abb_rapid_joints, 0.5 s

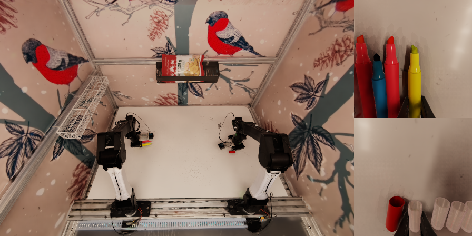R joints -1 109 69 -49 0 -104, 337 -308 13, 1 -1 -100, 97 24 1, 15. L joints 6 114 76 -50 11 86, 368 311 14, 4 -17 -99, -99 -17 -1, 14. Camera -118 64 881, 64 0 -77, -1 -100 0
T_ROB_R: MoveAbsJ [-0.5,108.6,69.4,-49.2,0.3,-104.4], vmax, fine, tool0;
T_ROB_R: g_MoveTo 14.6;
T_ROB_L: MoveAbsJ [5.8,114.1,76.3,-49.6,10.6,85.8], vmax, fine, tool0;
T_ROB_L: g_MoveTo 13.8;

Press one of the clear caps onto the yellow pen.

T_ROB_R: MoveAbsJ [-0.1,106.1,76.2,-58.7,0.3,-104.3], vmax, fine, tool0;
T_ROB_R: g_MoveTo 0.0;
T_ROB_L: MoveAbsJ [4.1,112.3,85.8,-61.9,10.9,83.8], vmax, fine, tool0;
T_ROB_L: g_MoveTo 0.0;
